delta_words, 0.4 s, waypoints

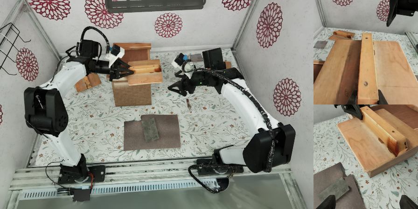R 63 599 486, -80 52 31, 40 7 91, 74. L -128 613 562, 95 29 9, 11 -6 -99, 19. Camera 861, -2 85 53, 100 2 0

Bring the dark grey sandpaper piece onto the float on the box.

R left 16 down 58 near 27 tipnear 3 cw 17 tipright 3 open 13 L right 10 up 10 near 14 tipaway 1 ccw 22 tipleft 1 close 19
